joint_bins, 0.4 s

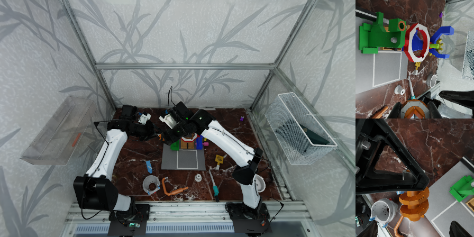R joints 52 118 133 -71 -10 11, 284 104 279, 20 54 -82, 71 -65 -26, 78. L joints -5 84 81 -57 46 -31, 319 154 262, 27 -74 -61, 8 -62 78, 26. Camera -111 61 894, 64 -1 -77, -1 -100 0

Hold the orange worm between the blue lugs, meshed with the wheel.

130 132 121 141 130 129 215 128 128 128 129 129 128 0
